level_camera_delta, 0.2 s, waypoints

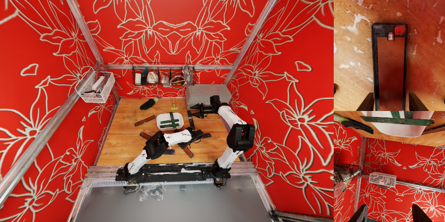R 208 622 504, -94 32 15, -10 16 -98, 54. L 138 825 320, -15 97 20, 77 -1 63, 41. Camera 851, 1 78 63, 100 -2 0

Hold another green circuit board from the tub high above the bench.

R500500500500500500501 L499491500500500500509
